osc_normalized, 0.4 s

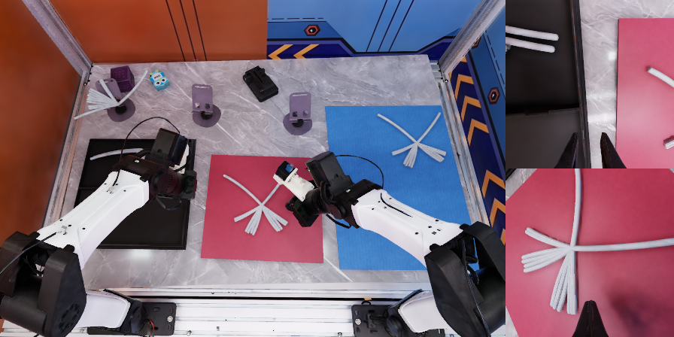R 265 -69 47, 14 53 -84, 76 -60 -25, 0. L 306 200 70, 25 -9 -96, -7 -100 7, 22. Camera 18 4 863, 40 3 -92, 1 -100 -2

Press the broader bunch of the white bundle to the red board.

[0.002, 0.004, 0.003, 0.006, -0.004, 0.000, 1.00, -0.127, -0.291, -0.013, -0.195, 0.108, 0.198, 0.65]
